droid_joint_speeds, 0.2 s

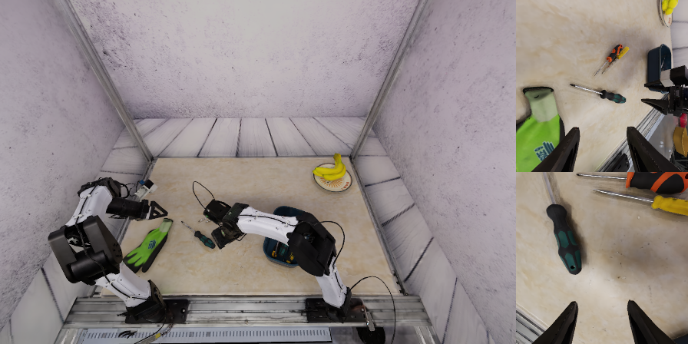R joints 60 116 91 -48 -1 23, 237 85 76, 16 25 -96, 60 -79 -11, 54. L joints 27 98 77 -77 42 40, 299 334 158, 22 -64 -74, -25 -77 59, 51. Camera -131 -44 889, 66 0 -75, 0 -100 -1

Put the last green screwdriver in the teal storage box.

[0.11, 0.34, 0.43, -0.03, 0.04, -0.32, 0.37, 0.00, 0.00, 0.00, 0.00, 0.00, 0.00, 0.41]
